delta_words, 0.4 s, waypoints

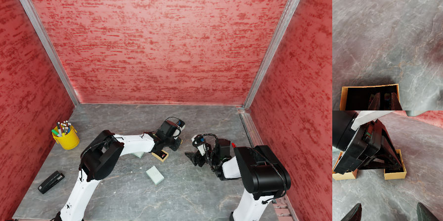R 125 754 470, -68 41 62, 68 1 74, 63. L 60 775 546, 48 70 54, 74 1 -67, 13. Camera 815, 0 71 71, 100 0 0

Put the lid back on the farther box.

R down 1 tipright 1 open 1 L left 29 up 64 near 43 tipaway 4 cw 2 tipright 4 open 80
